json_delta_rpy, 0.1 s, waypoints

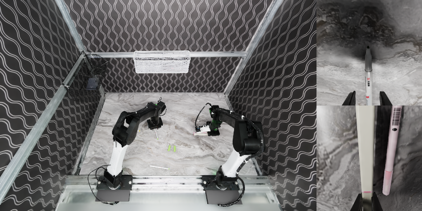R 305 -311 37, 0 0 -100, 100 1 0, 11. L 349 79 36, 0 0 -100, 25 -97 0, 32. Camera -135 48 899, 63 1 -77, 0 -100 -1

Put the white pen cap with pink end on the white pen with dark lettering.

{"right": {"position": {"x": 1.8, "y": 2.4, "z": -7.9}, "rotation": {"roll": -0.1, "pitch": 0.0, "yaw": -0.4}, "grip": 0.00}, "left": {"position": {"x": -0.8, "y": -1.1, "z": -9.8}, "rotation": {"roll": -0.8, "pitch": 0.2, "yaw": 0.0}, "grip": 0.33}}
